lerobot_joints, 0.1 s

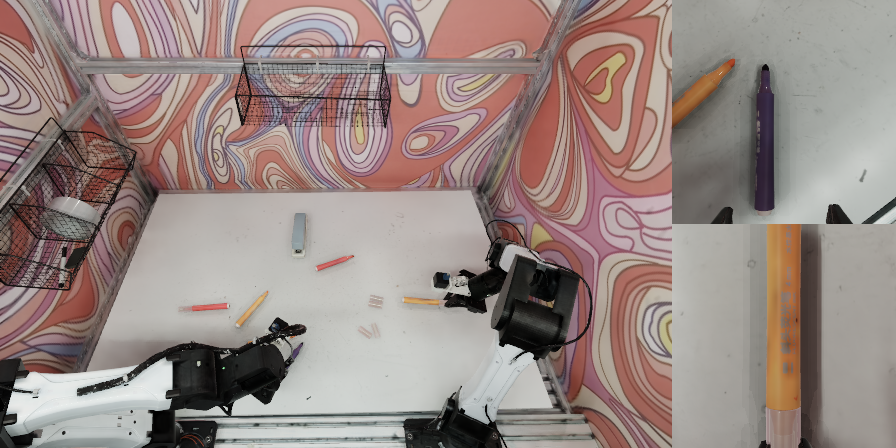R joints -25 112 69 -57 -28 -113, 308 -359 24, 7 50 -87, 99 -10 3, 14. L joints -74 63 39 -40 -19 -37, 120 75 99, 42 -31 -85, -54 -84 4, 41. Camera -120 -54 878, 63 -1 -77, -1 -100 0
{"right_j1.pos": -25.1, "right_j2.pos": 111.5, "right_j3.pos": 69.5, "right_j4.pos": -57.4, "right_j5.pos": -28.3, "right_j6.pos": -112.6, "right_grip.pos": 15, "left_j1.pos": -74.2, "left_j2.pos": 63.3, "left_j3.pos": 39.1, "left_j4.pos": -39.6, "left_j5.pos": -19.1, "left_j6.pos": -37.0, "left_grip.pos": 45}

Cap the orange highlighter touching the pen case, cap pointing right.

{"right_j1.pos": -25.4, "right_j2.pos": 112.4, "right_j3.pos": 69.1, "right_j4.pos": -58.3, "right_j5.pos": -27.5, "right_j6.pos": -113.4, "right_grip.pos": 0, "left_j1.pos": -74.1, "left_j2.pos": 63.7, "left_j3.pos": 38.0, "left_j4.pos": -41.1, "left_j5.pos": -19.0, "left_j6.pos": -36.4, "left_grip.pos": 47}
